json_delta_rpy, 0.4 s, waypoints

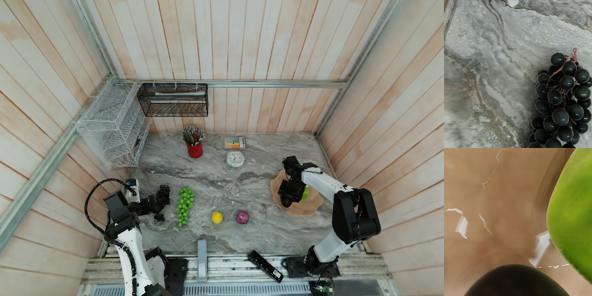R 284 -258 53, 0 -1 -100, -50 -86 1, 53. L 238 404 151, 70 11 -71, 17 -99 1, 91. Camera -91 66 910, 63 -1 -78, -2 -100 0

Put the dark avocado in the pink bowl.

{"right": {"position": {"x": 3.6, "y": -1.3, "z": -4.4}, "rotation": {"roll": 0.7, "pitch": -0.4, "yaw": 0.1}, "grip": 0.14}, "left": {"position": {"x": -0.1, "y": 0.0, "z": -0.2}, "rotation": {"roll": 0.1, "pitch": 0.0, "yaw": 0.1}}}
